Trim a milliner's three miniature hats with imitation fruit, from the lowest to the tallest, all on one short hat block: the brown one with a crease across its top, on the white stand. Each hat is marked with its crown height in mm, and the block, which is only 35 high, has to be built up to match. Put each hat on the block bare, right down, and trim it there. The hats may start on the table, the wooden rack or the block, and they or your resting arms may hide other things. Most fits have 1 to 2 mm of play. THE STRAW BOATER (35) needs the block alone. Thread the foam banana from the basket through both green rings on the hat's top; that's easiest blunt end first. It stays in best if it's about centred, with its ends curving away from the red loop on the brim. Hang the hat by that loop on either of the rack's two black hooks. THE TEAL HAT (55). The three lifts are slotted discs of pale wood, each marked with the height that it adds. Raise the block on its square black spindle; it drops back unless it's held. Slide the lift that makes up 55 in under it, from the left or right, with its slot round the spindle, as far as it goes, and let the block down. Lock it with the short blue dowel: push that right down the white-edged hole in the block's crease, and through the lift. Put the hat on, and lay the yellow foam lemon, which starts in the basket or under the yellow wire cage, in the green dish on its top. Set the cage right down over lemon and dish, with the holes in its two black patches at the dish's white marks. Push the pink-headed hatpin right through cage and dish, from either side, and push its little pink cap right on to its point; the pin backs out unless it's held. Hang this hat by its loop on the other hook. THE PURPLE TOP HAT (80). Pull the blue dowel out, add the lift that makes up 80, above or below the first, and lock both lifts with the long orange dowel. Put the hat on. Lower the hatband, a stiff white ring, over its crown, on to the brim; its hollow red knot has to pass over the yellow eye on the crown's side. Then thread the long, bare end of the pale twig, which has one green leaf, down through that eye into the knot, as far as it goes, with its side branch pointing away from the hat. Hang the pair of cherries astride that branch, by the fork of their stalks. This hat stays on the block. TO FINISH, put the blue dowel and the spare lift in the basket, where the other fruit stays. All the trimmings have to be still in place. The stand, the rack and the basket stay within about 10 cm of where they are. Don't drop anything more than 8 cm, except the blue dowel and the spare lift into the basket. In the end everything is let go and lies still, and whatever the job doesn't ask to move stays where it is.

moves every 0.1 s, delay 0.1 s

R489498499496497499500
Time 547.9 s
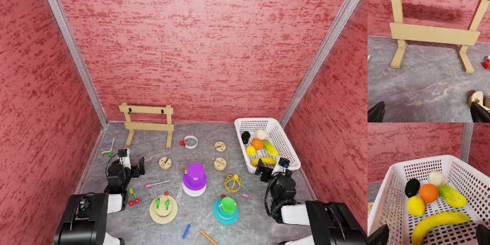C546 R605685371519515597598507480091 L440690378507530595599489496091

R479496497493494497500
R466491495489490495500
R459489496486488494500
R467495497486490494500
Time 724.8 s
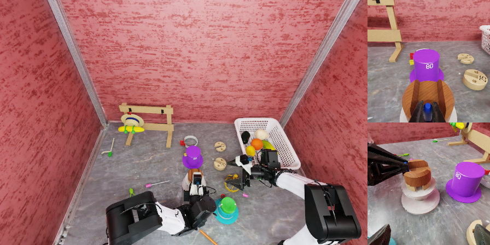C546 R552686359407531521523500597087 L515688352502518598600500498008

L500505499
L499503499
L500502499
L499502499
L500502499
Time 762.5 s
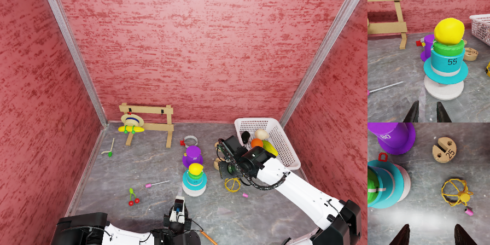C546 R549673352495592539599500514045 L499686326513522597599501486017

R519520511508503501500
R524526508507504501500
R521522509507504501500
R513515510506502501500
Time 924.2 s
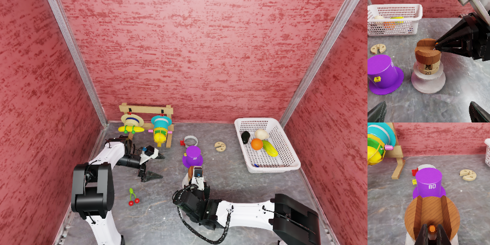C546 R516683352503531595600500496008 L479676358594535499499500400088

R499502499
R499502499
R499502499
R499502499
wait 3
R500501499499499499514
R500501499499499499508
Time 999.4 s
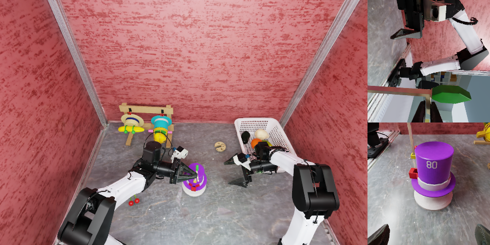C546 R551686358407536497496499600090 L514662341598510484510401499004

hold
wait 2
L499501500502500499498
L499504499
L499506500
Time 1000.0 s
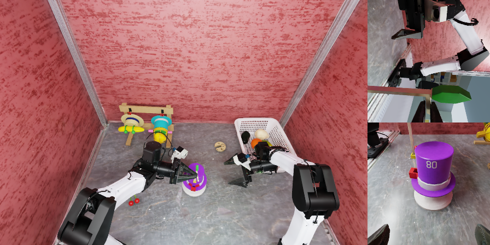C546 R551686358407536497496499600090 L514663341598510484510401499004

L499508500
L499509500
L499511500
L499511500
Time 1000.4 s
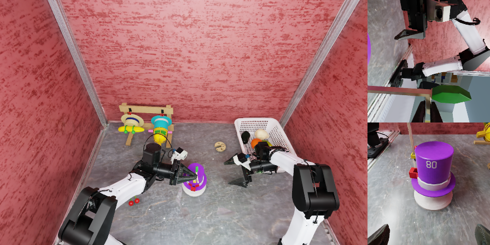C546 R551686358407536497496499600090 L514665341598510485510401498004

L499511500
L499511501
L499511500
L499510500
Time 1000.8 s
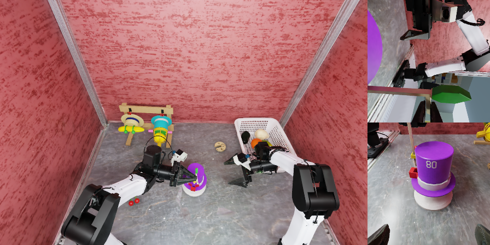C546 R551686358407536497496499600090 L514669341598511485511401499004

L499509500
L499509500
L499510500
L499509500
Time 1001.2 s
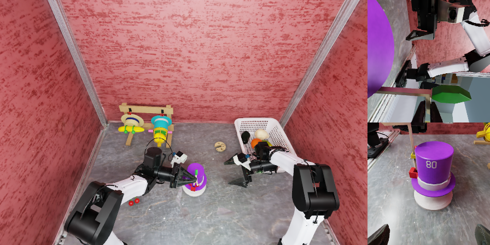C546 R551686358407536497496499600090 L514672341598511485511401500004

L499508499
L499505499502501498498
L499506499
L499507500
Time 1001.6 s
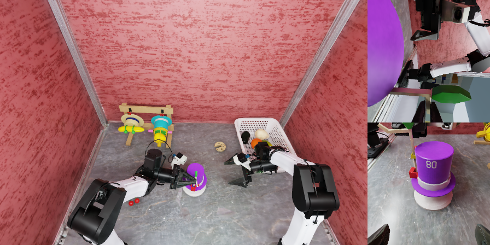C546 R551686358407536497496499600090 L514674341598511485511401499004

L499506500
L499503500
hold
hold
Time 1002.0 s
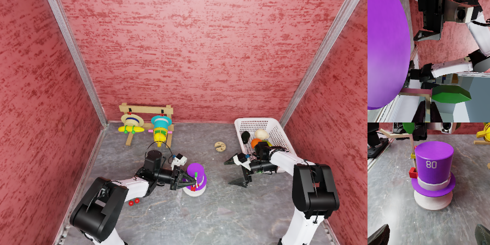C546 R551686358407536497496499600090 L514676341598510486510401499004

hold
hold
hold
hold
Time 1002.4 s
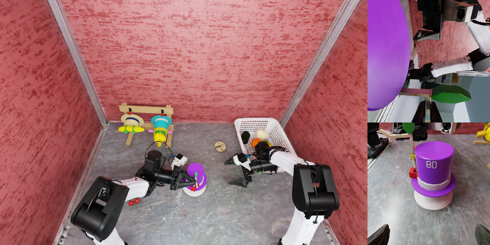C546 R551686358407536497496499600090 L514676341598510485510400498004

hold
hold
hold
L500500499500501500518
L500500499499501500518
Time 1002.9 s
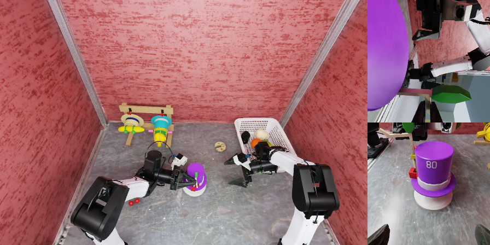C546 R551686358407536497496499600090 L514676341598509484509400498005

L500500499500501500513
hold
L500501502
L500501502
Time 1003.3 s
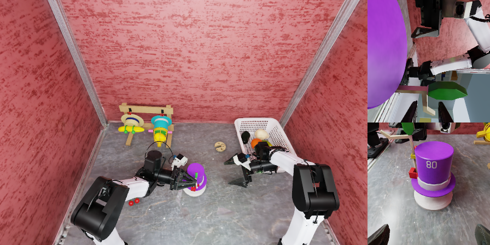C546 R551686358407536497496499600090 L514676340598509483509400498020

L501501502
L501500502
L501500502
L500499503
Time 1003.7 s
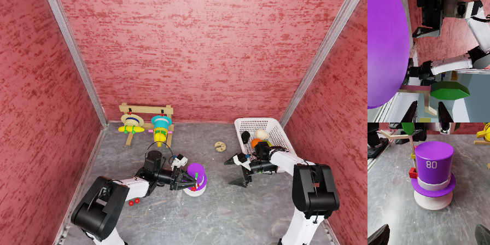C546 R551686358407536497496499600090 L514676340598509483509400498020

L501499503
L501499502
L501499502
L501498503
L500498502
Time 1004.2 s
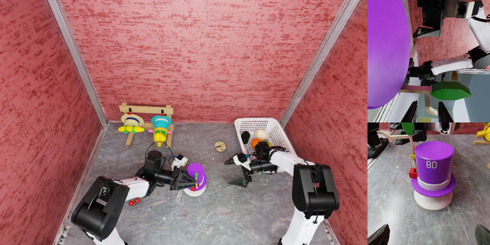C546 R551686358407536497496499600090 L514677340598509483509400498020

L500498502
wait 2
L489499502500496500500
L479498504500492500500
L466500505499490504514
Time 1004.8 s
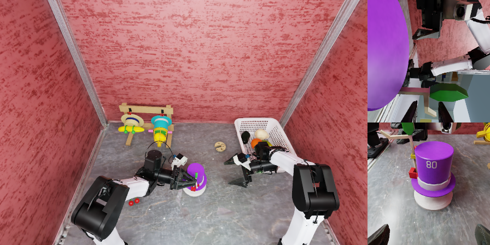C546 R551686358407536497496499600090 L513676341598510485509400498020

L460502503497490508514
L458508502494493515508
L459516500491496520500
L458523495487497525500
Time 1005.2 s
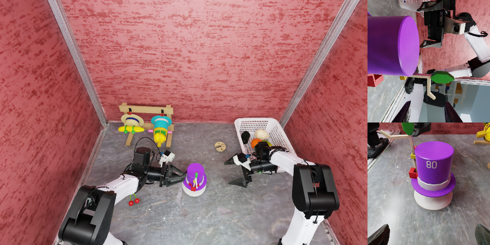C546 R551686358407536497496499600090 L501675346599517497517401498034

L453530489483498528500
L449534486480498530500
L448533483479499531500
L450529480480500530500
